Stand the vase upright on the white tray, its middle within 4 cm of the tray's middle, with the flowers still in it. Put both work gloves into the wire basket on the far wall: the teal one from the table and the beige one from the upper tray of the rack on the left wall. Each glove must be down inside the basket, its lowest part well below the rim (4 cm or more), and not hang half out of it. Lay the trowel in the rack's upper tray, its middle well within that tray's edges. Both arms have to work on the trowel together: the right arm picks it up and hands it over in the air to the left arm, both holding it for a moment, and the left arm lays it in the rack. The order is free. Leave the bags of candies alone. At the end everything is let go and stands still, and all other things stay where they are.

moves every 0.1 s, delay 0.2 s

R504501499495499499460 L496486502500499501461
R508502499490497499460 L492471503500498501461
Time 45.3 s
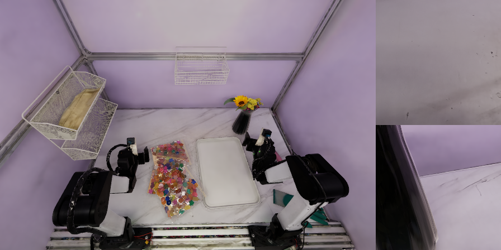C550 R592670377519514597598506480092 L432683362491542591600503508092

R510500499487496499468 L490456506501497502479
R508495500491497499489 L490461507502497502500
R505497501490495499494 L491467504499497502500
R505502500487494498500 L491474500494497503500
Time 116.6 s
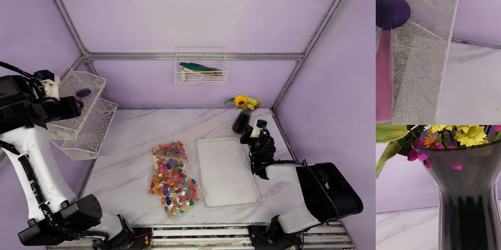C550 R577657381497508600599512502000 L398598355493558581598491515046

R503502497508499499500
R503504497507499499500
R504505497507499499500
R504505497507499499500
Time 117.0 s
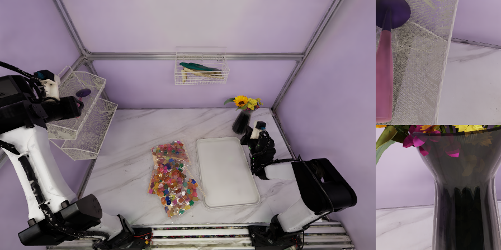C550 R577659382495506600600508504000 L398598355493558581598491515046

R503503496507500500500
R502500495506500501500
R502497495506500501500
R501496495506500501500
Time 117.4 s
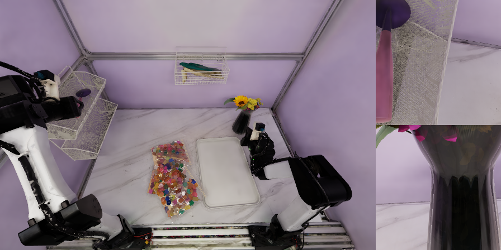C550 R578661382495506600600506505000 L398598355493558581598491515046

R501497495506500502500
R501497495506500502500
R501496497506500502500
R501492499506500502500
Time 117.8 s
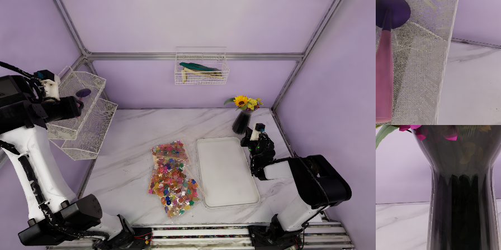C550 R578662381495506600600506505000 L398598355493558581598491515046

R501487500507500502500
R501487500506500502500
R501491500504500501500
R500496500
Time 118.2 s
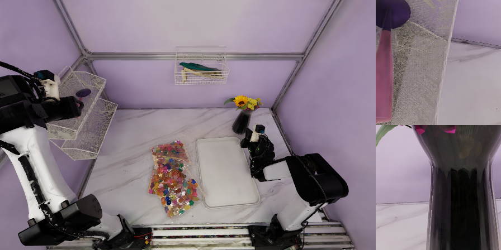C550 R578661381495502600600506505000 L398598355493558581598491515046

hold
hold
hold
hold
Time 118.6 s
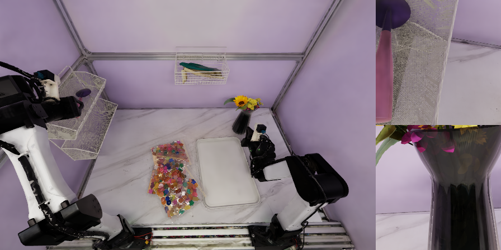C550 R578660381495500600600507505000 L398598355493558581598491515046

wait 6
R502500505499500499540
R504499510499500498540
R506496515499500497540
R507493519500500497540
R507492519500499496540
R506494519500499495526
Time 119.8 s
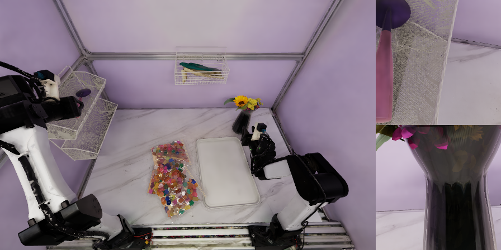C550 R580660385495502600600506505073 L398598355493558581598491515046

R505495519499499495510
R504495519499499495500
R503495527500499495500
R503496533500499495500
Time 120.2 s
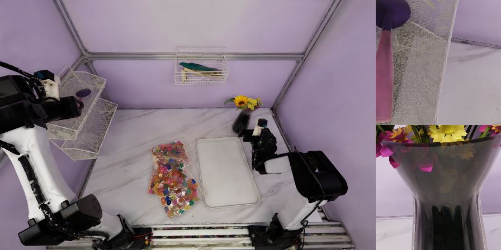C550 R582658390495503600600504505091 L398598355493558581598491515046

R501498528500499496500
R500499524499500497500
R499498521
R499497523
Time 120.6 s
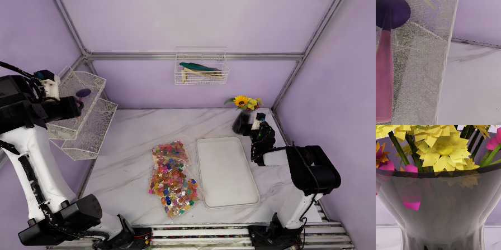C550 R583659397494503600600502506091 L398598355493558581598491515046

R499497520
R499498516
R499497514
R499496513
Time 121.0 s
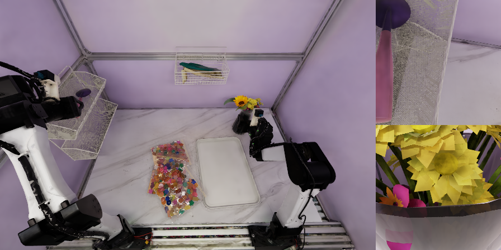C550 R582659403494504600600502505091 L398598355493558581598491515046

R499496513
R499496513
R499496512
R499496509
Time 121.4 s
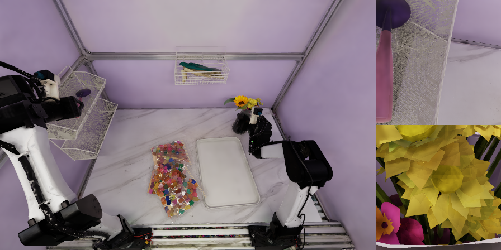C550 R582659406494504600600502505091 L398598355493558581598491515046

R499496507
R499496505
R499495505502500498500
R500495504502500498500
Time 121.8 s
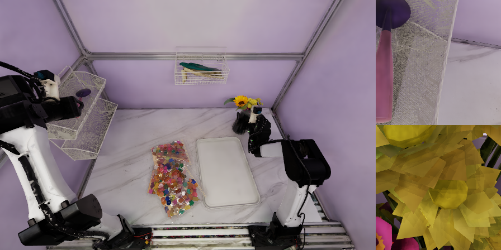C550 R582659407494505600600502505091 L398598355493558581598491515046

R499495504502500498500
R499495504
R500496502
R500497501
hold
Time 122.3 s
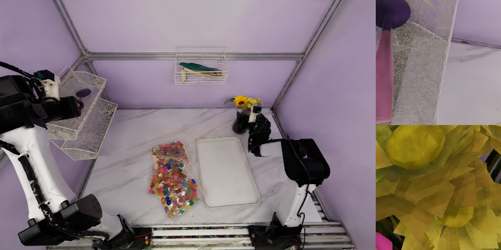C550 R582658408494504600600501506091 L398598355493558581598491515046

hold
R501499500501500500460
R500499500501500500460
R500499500501500500460
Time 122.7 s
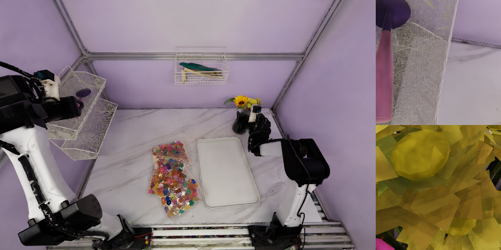C550 R582658408494504600600500506073 L398598355493558581598491515046

R500499500500500500460
R500499500500500500460
R500499500500500500460
R499484498
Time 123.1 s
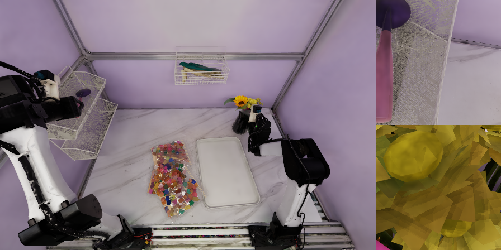C550 R582658408495504600600500505067 L398598355493558581598491515046

R498470497
R496457492
R495444487
R489441476504500500490
R483438467509501500490
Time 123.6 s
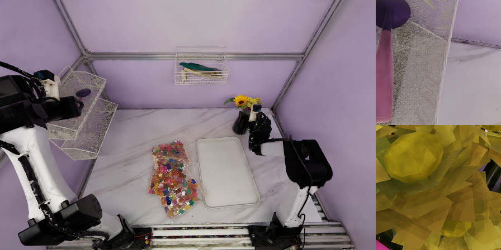C550 R582658407495511599600500505067 L398598355493558581598491515046

R481437466513500501490
R479437463516500501490
R479442461516501502490
R482444462516502502490
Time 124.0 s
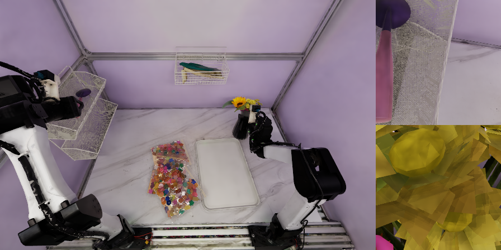C550 R577655399494518598600499506067 L398598355493558581598491515046

R482446461516502503490
R482447460516503503490
R486448463517503504490
R485448461516503504490
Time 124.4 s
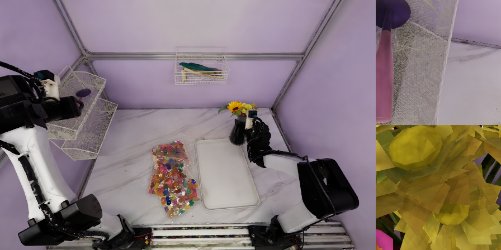C550 R570654387494518598600497506067 L398598355493558581598491515046

R486448461517504505490
R488447463517504505490
R487446462518504506490
R488447462518505507490
